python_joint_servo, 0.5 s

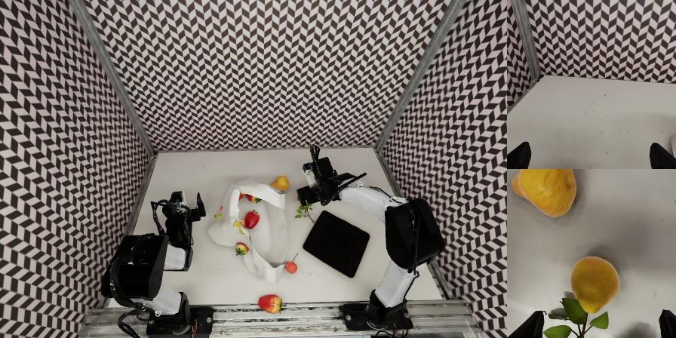R joints 20 103 71 -30 -1 1, 406 -154 88, 42 15 -89, 32 -95 -1, 87. L joints -2 90 13 72 -9 -1, 373 321 142, 99 12 -10, 12 -99 1, 92. Camera -108 65 889, 63 0 -77, -2 -100 -2
right.servo_j([0.345, 1.802, 1.242, -0.522, -0.019, 0.014])
right.gripper.move(0.087)
left.servo_j([-0.031, 1.564, 0.226, 1.251, -0.157, -0.015])
left.gripper.move(0.092)

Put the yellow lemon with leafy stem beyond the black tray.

right.servo_j([0.349, 1.825, 1.242, -0.503, -0.004, 0.018])
